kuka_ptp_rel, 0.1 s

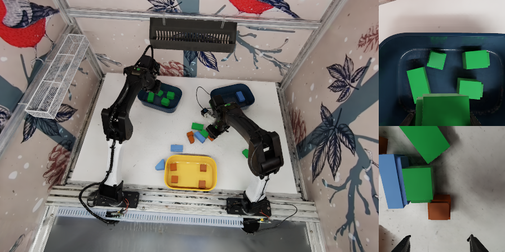R joints 25 107 82 -58 -3 -20, 340 -144 77, 8 8 -99, 69 -72 0, 55. L joints -11 139 139 -64 2 5, 561 192 130, 42 -10 -90, -28 -96 -2, 46. Camera -121 -16 978, 48 1 -88, 6 -100 2

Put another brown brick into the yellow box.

R: PTP_REL {A1 0.06, A2 0.59, A3 -0.70, A4 1.32, A5 0.02, A6 0.14}
R: GRIP(54.2)
L: PTP_REL {A1 -0.10, A2 -0.03, A3 -1.10, A4 1.00, A5 -0.05, A6 -0.09}
L: GRIP(1.1)
